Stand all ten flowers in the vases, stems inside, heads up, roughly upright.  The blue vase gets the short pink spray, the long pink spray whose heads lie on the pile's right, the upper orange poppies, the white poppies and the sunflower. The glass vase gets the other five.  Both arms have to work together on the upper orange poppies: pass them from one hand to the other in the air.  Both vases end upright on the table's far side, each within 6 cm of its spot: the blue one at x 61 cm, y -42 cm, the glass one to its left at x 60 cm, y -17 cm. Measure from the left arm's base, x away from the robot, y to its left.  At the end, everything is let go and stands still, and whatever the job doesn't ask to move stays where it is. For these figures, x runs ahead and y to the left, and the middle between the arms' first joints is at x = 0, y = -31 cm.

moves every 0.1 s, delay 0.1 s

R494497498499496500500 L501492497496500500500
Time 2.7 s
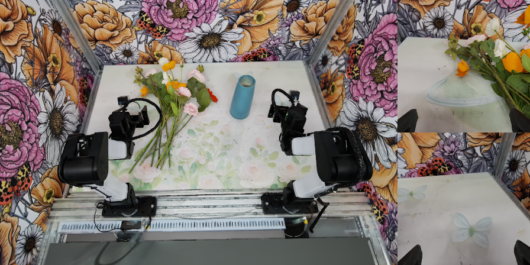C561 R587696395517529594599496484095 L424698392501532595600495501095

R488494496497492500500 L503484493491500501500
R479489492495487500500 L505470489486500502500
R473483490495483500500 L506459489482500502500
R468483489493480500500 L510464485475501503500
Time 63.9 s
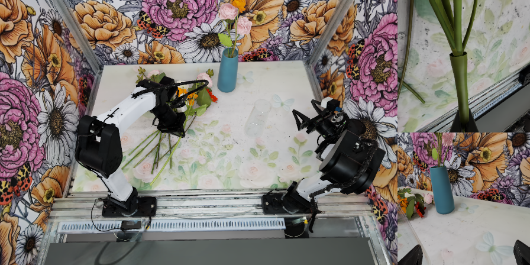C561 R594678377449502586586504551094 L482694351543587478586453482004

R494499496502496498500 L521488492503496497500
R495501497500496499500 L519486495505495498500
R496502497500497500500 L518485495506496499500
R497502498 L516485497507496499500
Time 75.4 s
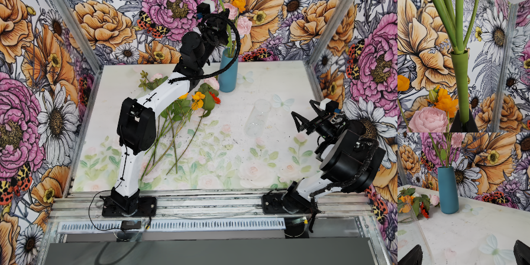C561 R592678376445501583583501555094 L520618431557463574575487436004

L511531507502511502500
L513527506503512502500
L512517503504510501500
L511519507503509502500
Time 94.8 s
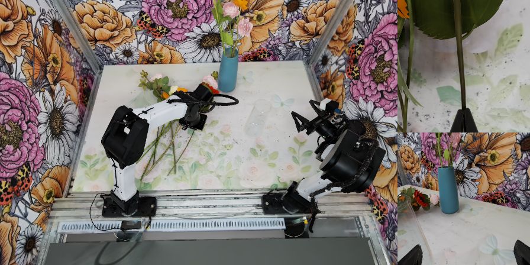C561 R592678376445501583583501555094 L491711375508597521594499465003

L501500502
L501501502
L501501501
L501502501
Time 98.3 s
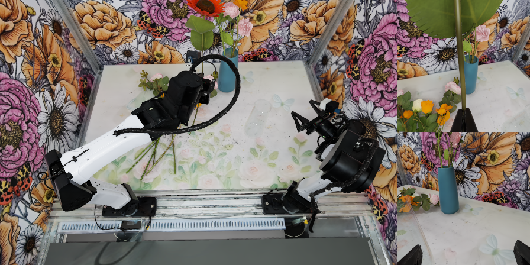C561 R592678376445501583583501555094 L498625378532523592595494469003

L513428528522514485497
L512422537525515484497
L509416538527515483497
L510432521522513486497
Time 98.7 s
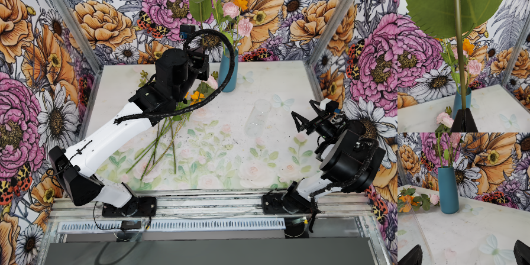C561 R592678376445501583583501555094 L500610391541504591591489459003

L510429517523514486497
L512432522524514485497
L513429535527514483497
L516451537524511485497
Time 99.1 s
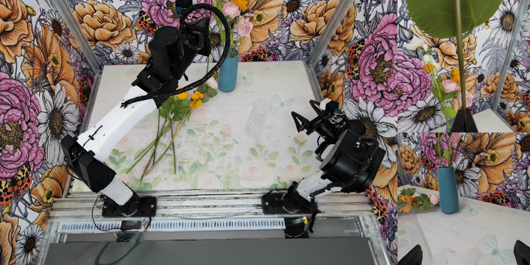C561 R592678376445501583583501555094 L503595402549483586585488449003

L521472530520510488497
L520482520516508490497
L518485517515506490497
L514485516515504490497
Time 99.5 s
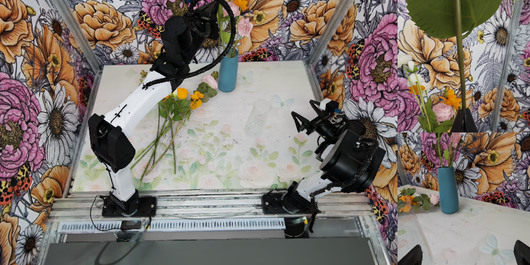C561 R592678376445501583583501555094 L512597415553473581582489443003

L509484512514504490497
L507489510512503491497
L506490507510503492497
L504488506510503492497
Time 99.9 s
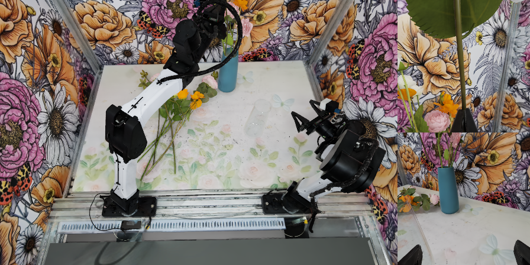C561 R592678376445501583583501555094 L517601422552467579581489442003

L501485502509502493497
L500486500508502494497
L500486499508502494497
L500486499508502494497
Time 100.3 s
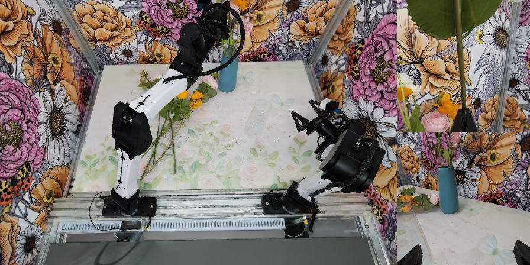C561 R592678376445501583583501555094 L519604424552465578580489442003

L500488499507502494497
L500489499506502495497
L500488499506502495497
L500488499506502495497
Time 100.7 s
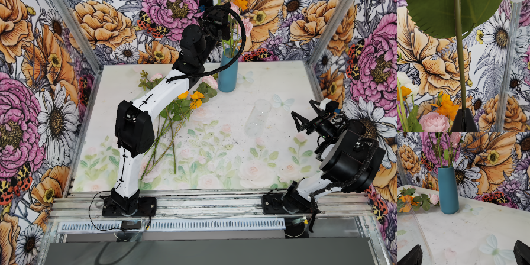C561 R592678376445501583583501555094 L520606426552464578580489442003

L500487498506502495497
L499486497506502495497
L498484495506502495497
L497483494506502495497
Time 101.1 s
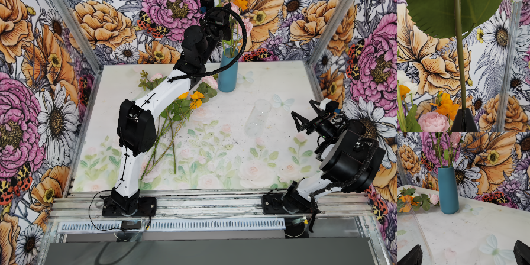C561 R592678376445501583583501555094 L521607427552464578580489441003

L497483494506502495497
L497483494506502495497
L497485495505502496497
L498490496503502497497
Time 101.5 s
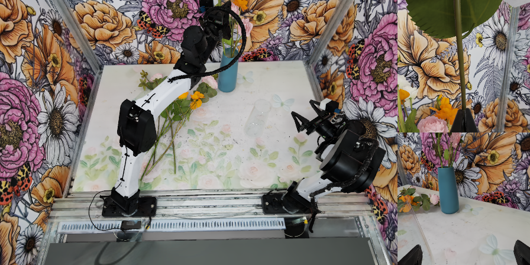C561 R592678376445501583583501555094 L520603426551459576580489441003

L499496498
hold
L500502502
L500503502
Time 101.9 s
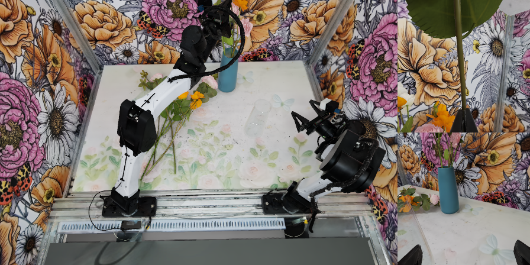C561 R592678376445501583583501555094 L520602425551457574578488439003

L499503502
L499503502
L499503502
L500503502
L500503501
L501503501
L501503501
L501503501
L501502501
L500502501
L501502501
L500502501
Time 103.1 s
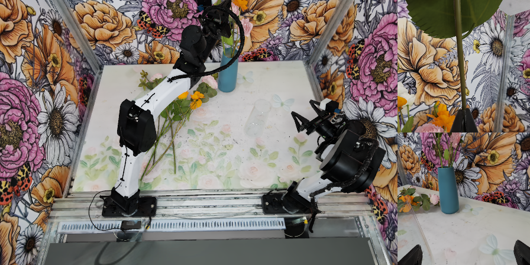C561 R592678376445501583583501555094 L520602425551457574578488439003

hold
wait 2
L500512503500501501497
L500524505500503502497
L502538508501506503497
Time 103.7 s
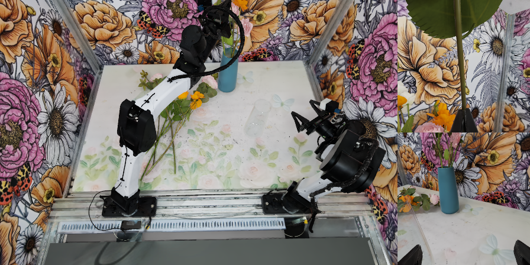C561 R592678376445501583583501555094 L520604426552458574578489439003

L503546510501508503497
L504533505502507501497
L506529504502508501497
L508525503503508500497
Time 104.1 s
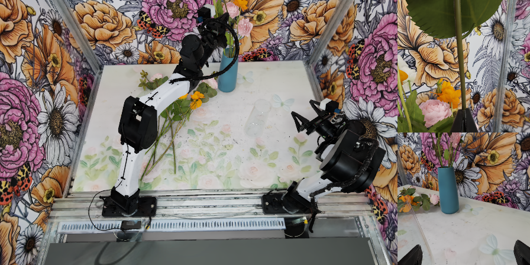C561 R592678376445501583583501555094 L521619431558463573576490435003

L505516501504507499497
L506524506502506501497
L508528509501506502497
L506519506501505502497
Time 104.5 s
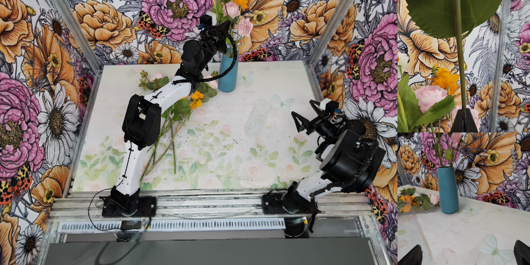C561 R592678376445501583583501555094 L523628433563465570572492431003

L509521508500505503497
L510517509499505504497
L508507506500504502497
L510515509497504505497
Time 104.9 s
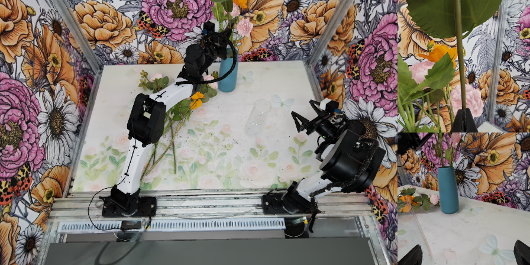C561 R592678376445501583583501555095 L526638437567470568569492428003

L511523511494505508497
L510520510495504507497
L510523509493504508497
L510523508493503509497
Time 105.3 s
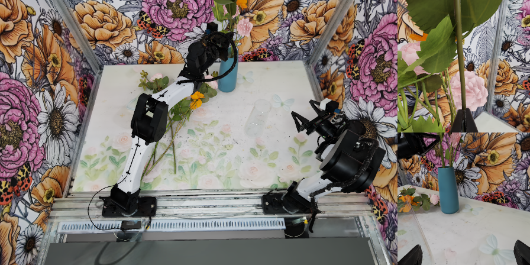C561 R592678376445501583583501555095 L529645441571479567567491426003

L508515506496503507497
L507514505496502507497
L505513504496502507497
L505512504496502507497
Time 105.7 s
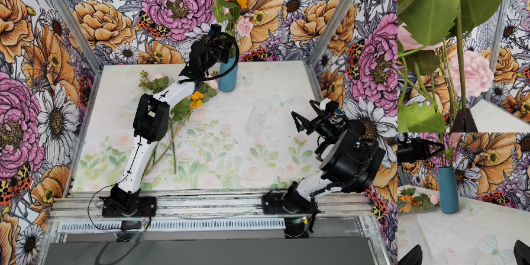C561 R592678376445501583583501555095 L531651443574489566566490425003

L504507503498501506497
L503506503499501505497
L502505502499501504497
L502505502499501504497
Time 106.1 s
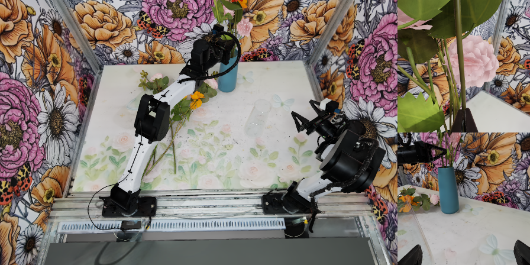C561 R592678376445501583583501555095 L533655444575496566565490425003

L502504503499501504497
L502504503499501504497
L502501502500501503497
hold
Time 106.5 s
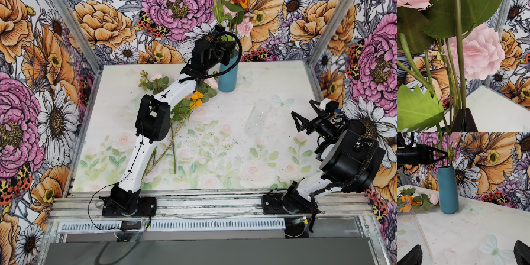C561 R592678376445501583583501555095 L533658444576501565565489425003

L500497501
L500494500503501501525
L500493500503501501525
L500493500503500500518
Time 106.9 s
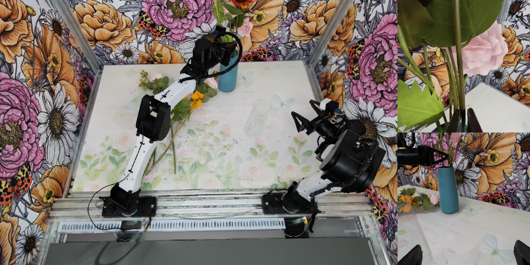C561 R592678376445501583583501555095 L533658444576502565565490425027

L500497500
hold
hold
hold
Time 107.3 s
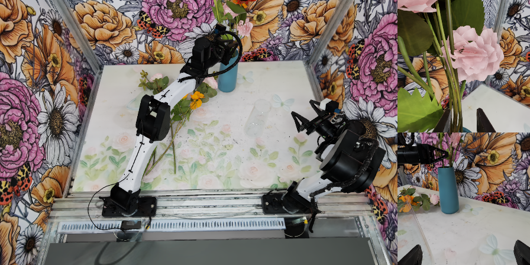C561 R592678376445501583583501555095 L533657444576501565565491424027

hold
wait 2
L490497491
L480494483
L469488474
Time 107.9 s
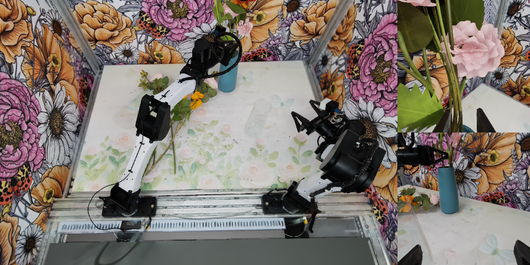C561 R592678376445501583583501555095 L531664442576506565565490425027

L463465468503500499500
L463458466504501498500
L466456464503500499500
L468461461501500501500
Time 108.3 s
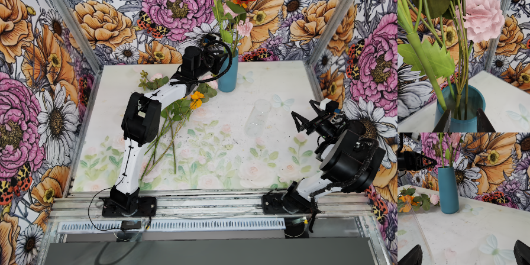C561 R592678376445501583583501555095 L520662435574510566567488426027

L470469461499500503500
L471482460493499507500
L472495460488497512500
L479502469488497511500
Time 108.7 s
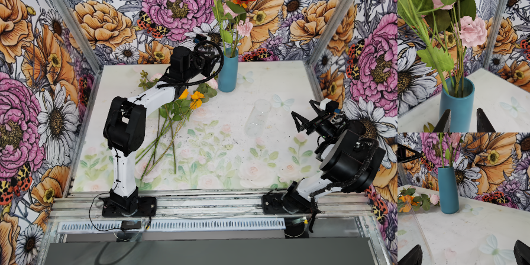C561 R592678376445501583583501555095 L512656424573516566568489428027

L478509468485496512500
L475517465482495514500
L479517469484496513500
L477514465484496514505
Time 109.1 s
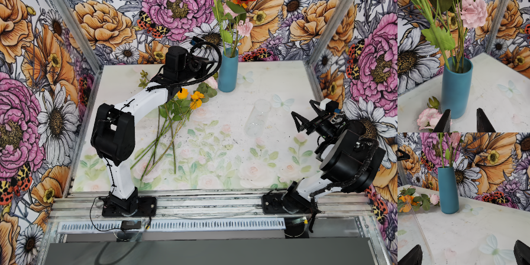C561 R592678376445501583583501555095 L506659416568532566572487432027

L475515462482495515505
L479514466485496512500
L476515462483496513500
L473518459481495515500
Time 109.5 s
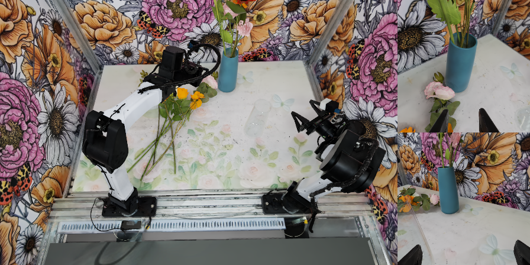C561 R592678376445501583583501555095 L500661409561547564576487437032

L477517464484496513500
L476515461483496514500
L475513457483496515500
L479508462485497512500
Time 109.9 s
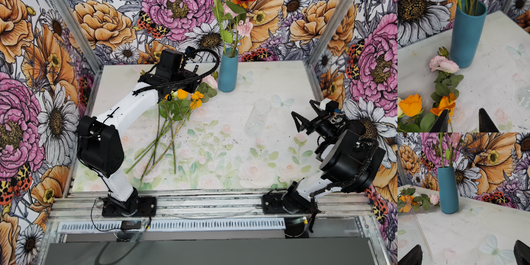C561 R592678376445501583583501555095 L493669401551565557581487443032

L478505459485497513500
L476503458484496514500
L480500463487497511500
L477502459486496512505
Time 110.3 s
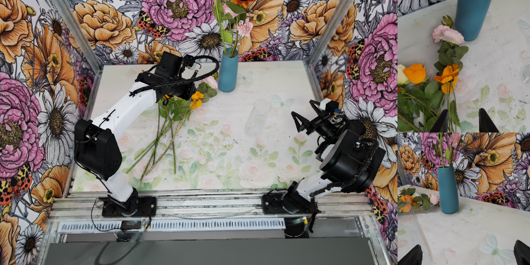C561 R592678376445501583583501555095 L487673393540578548584489448032

L474504455484495514505
L478501461486496512500
L476502458485495512500
L473504456483495513500
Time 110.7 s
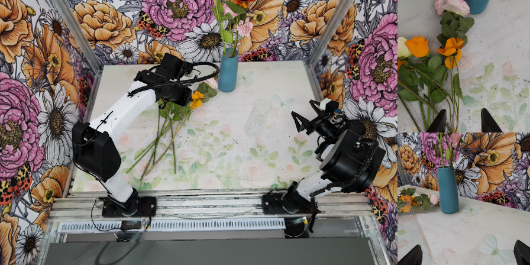C561 R592678376445501583583501555095 L482676385531587539587492451036

L476503459485495512500
L478501461486495511500
L479501463487495511500
L479501464487495510500
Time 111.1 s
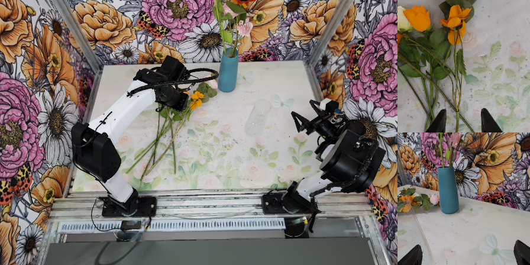C561 R592678376445501583583501555095 L477679377520594528589494455036

L481500467488496509500
L484498472491496507500
L486498474492497507500
L487497475492497506500
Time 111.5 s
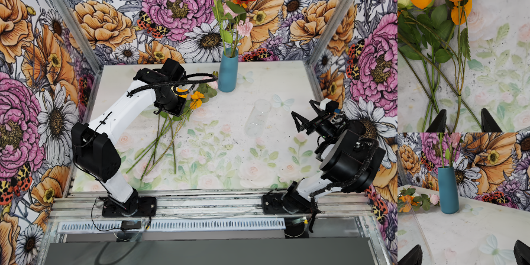C561 R592678376445501583583501555095 L474680373514596522590496457036

L488497475492497506500
L488497476492497506500
L488497476493497506500
L488498477493497506500
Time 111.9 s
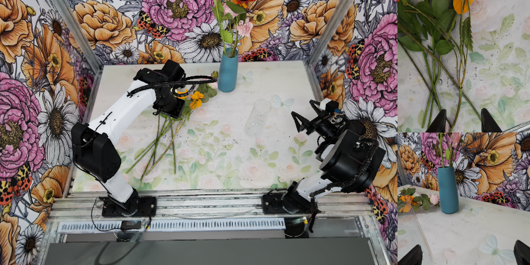C561 R592678376445501583583501555095 L472681370511598518591497458036

L489497479494498506500
L490497480494498505500
L492496481495498504500
L493496482495498504500
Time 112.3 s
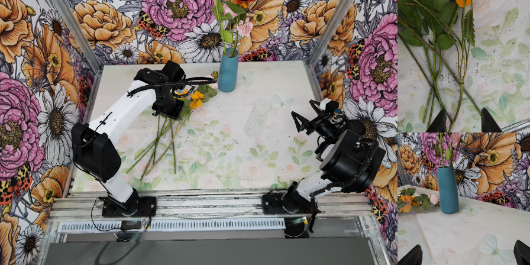C561 R592678376445501583583501555095 L471681369510598517591498459036

L493496483496498504500
L493496483496499504500
L493495486496499503500
L493495489497499502500
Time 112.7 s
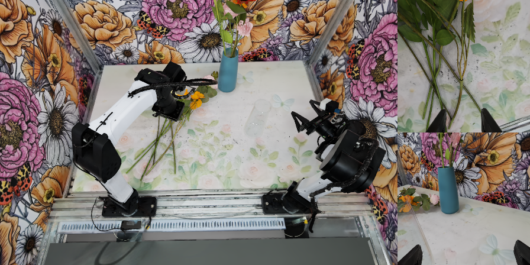C561 R592678376445501583583501555095 L470681367507599514591499459036

L495496493
L497498496
hold
hold
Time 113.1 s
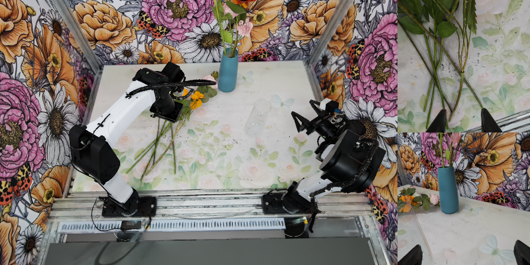C561 R592678376445501583583501555095 L469680365506599513592499460036

hold
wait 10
L502513503501501499500
L502526506502501499500
L502540506502502499500
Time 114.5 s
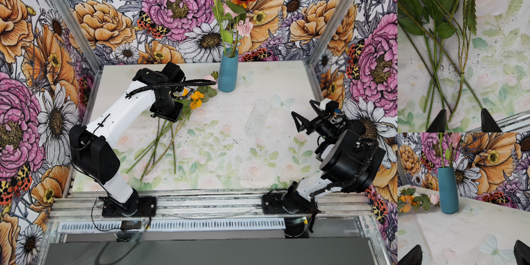C561 R592678376445501583583501555095 L470682366507599514592499460036

L502546507503502499500
L504540510505503498500
L506539513506503497494
L506537513506503497494
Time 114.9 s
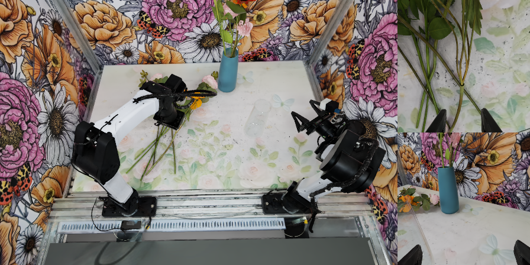C561 R592678376445501583583501555095 L470696366507599515591499459034

L504532511505502498495
L503530510503502499500
L503528509
L501528507
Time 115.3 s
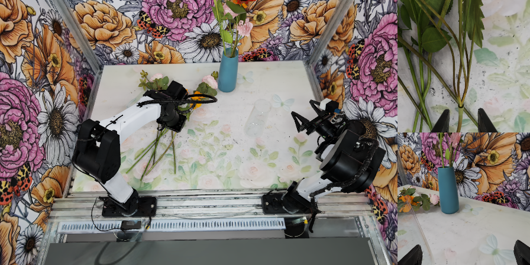C561 R592678376445501583583501555095 L472704370510598519590499457030

L499523503
L498520501
L498518501
L497520500
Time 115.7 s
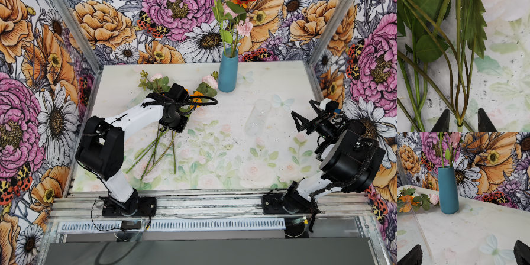C561 R592678376445501583583501555095 L473707371511597521590499457030

L496521499
L496521498
L496521498
L496519498
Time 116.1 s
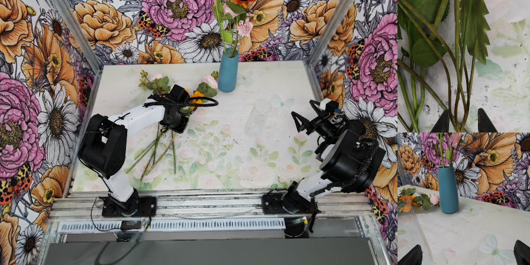C561 R592678376445501583583501555095 L473710372511597521590499457030

L495516497
L495513496
L495512496
L494512495
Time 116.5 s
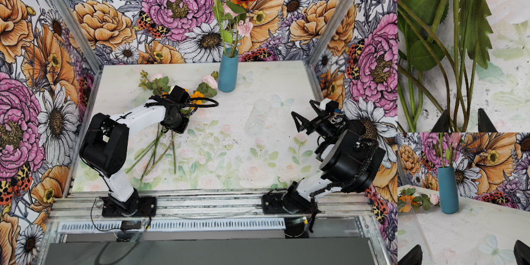C561 R592678376445501583583501555095 L474711372511597521590499457030

L494512495497501501494
L495510495498500501494
L497506498499500501488
L500502499500500500488
